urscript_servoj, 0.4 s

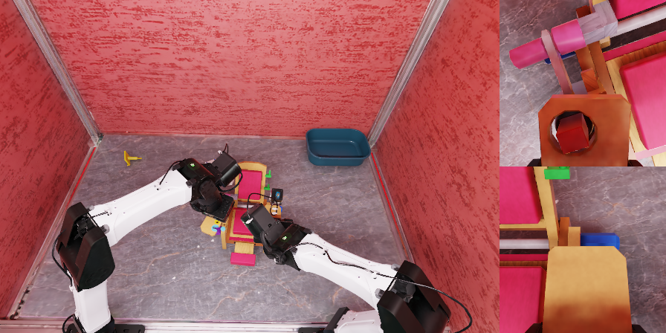R joints 47 78 47 -28 32 42, 285 -136 118, 70 -5 -71, -8 -100 0, 49. L joints -44 110 98 -64 -5 -20, 309 26 136, 23 -10 -97, -40 -92 0, 49. Camera -117 -55 872, 63 -1 -78, 1 -100 2
servoj([0.8236, 1.3557, 0.8288, -0.4838, 0.5655, 0.7314]) # right
rq_move(115) # right
servoj([-0.7619, 1.9132, 1.7057, -1.1242, -0.0833, -0.3489]) # left
rq_move(115) # left

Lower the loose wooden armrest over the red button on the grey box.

rq_move(148) # right
servoj([-0.7631, 1.9107, 1.6885, -1.1090, -0.0863, -0.3497]) # left
rq_move(148) # left
